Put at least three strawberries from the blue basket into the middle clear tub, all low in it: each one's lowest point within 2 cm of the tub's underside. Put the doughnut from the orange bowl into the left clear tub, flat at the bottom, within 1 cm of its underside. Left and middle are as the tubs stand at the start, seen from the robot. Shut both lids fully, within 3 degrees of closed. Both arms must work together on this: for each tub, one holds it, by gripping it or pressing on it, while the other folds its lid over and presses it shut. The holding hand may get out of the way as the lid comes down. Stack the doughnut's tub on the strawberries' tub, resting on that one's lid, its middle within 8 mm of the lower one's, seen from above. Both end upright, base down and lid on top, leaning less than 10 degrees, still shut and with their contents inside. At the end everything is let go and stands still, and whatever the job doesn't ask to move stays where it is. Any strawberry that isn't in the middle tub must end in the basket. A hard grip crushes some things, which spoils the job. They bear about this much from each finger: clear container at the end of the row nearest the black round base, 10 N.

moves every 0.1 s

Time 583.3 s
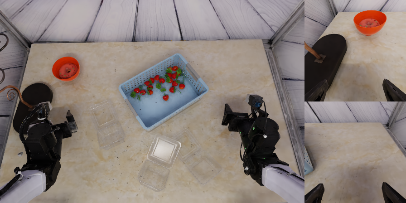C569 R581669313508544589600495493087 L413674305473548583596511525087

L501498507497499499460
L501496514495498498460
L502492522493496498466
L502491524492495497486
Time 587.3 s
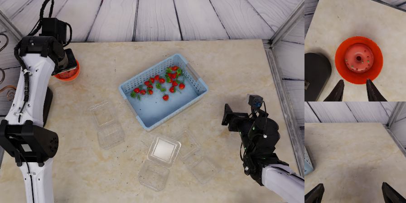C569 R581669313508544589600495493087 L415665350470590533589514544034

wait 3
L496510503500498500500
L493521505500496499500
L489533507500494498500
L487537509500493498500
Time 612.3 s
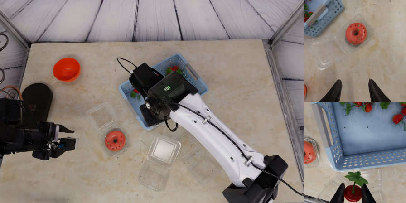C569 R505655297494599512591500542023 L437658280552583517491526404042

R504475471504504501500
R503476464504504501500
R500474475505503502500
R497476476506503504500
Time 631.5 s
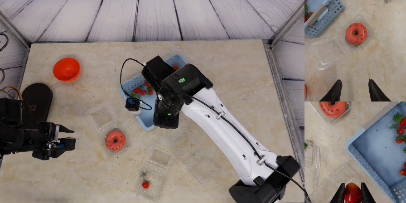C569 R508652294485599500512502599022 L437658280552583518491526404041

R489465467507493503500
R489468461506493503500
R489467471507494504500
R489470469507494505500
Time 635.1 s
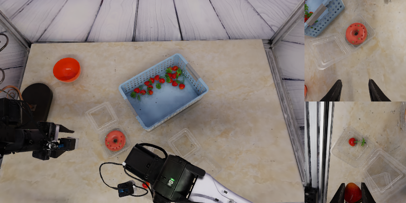C569 R506658248491600498477500597022 L437658280552583518491526404041

R498499501
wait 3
R498513497
R496524493
R495538489
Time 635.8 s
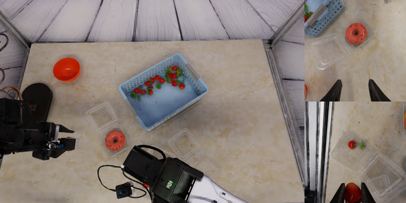C569 R504660247490599498475499597022 L437658280552583518491526404041

R495547487
R496536492499503499500
R494537494499504499500
R493536495500504500500
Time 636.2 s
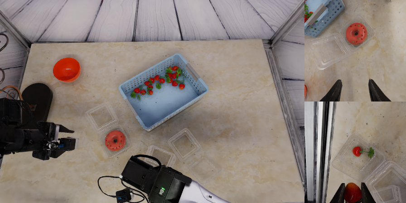C569 R503670244490600498475499597022 L437658280552583518491526404041

R496535493499503499500
R499534494499503498500
R499530497499503499500
R501525498
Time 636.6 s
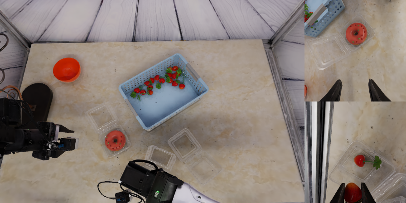C569 R501678242490599498476499597022 L437658280552583518491526404041

R503524498
R503522497
R504522497499502498500
R505519497499501497500
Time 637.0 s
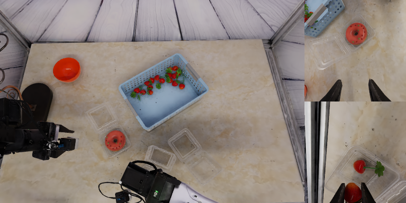C569 R501681242489599499477499597022 L437658280552583518491526404041

R506519497499501497500
R507519497499501497500
R508520497498502496500
R508521497498502496500
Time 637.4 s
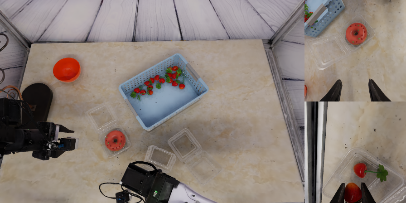C569 R500684242489599499477498597022 L437658280552583518491526404041

R507518497498502496500
R508516497499501497500
R508513497499501497500
R509512497498501497500
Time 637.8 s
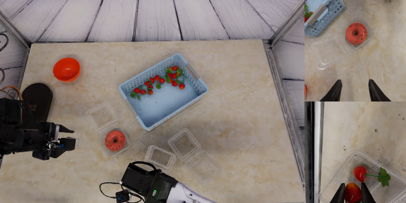C569 R500686243489599499477498597022 L437658280552583518491526404041

R509511497498501496500
R509510497498501496500
R508509497498501497500
R506507498
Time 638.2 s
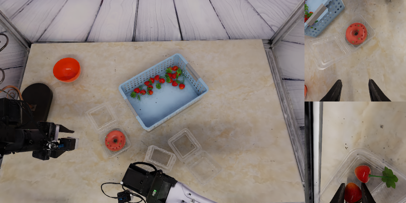C569 R502688242491600498477500597022 L437658280552583518491526404041

R503503499
hold
hold
hold
R499500500500500500514
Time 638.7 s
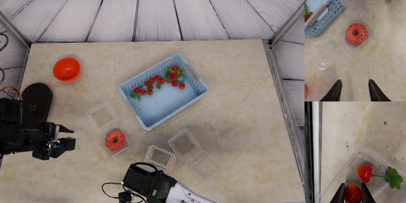C569 R502688242492600498477500597024 L437658280552583518491526404041

R499500500500500500513
R499500500500500500508
hold
hold
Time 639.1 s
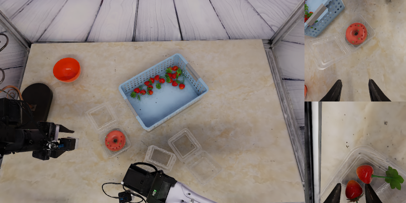C569 R502688242492600498477500597034 L437658280552583518491526404041

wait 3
R498488501
R496478502
R495461504501502501500
R497448505501504501500
R505440511502511500500
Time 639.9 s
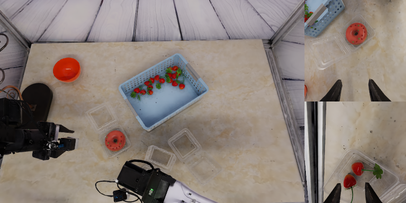C569 R499680243490600498479500598034 L437658280552583518491526404041

R512436517502518500500
R520441528503524500500
R526448536503527499500
R528460538503526498500
